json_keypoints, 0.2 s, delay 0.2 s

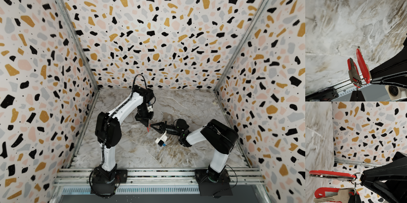R 258 56 153, 23 97 -2, -12 5 99, 2. L 254 91 172, -27 -19 -95, -25 -93 26, 2. Camera -144 77 874, 64 -3 -76, -1 -100 3
{"right": {"points": [229.9, -60.5, 156.0, 259.1, 55.6, 142.7, 256.5, 56.7, 164.1]}, "left": {"points": [286.5, 113.4, 285.2, 251.8, 80.7, 174.5, 257.2, 100.8, 169.0]}}

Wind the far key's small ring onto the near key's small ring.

{"right": {"points": [226.0, -63.0, 141.1, 254.8, 53.0, 126.1, 252.7, 54.3, 146.0]}, "left": {"points": [285.5, 114.8, 286.4, 251.3, 83.4, 175.3, 256.3, 102.1, 170.3]}}
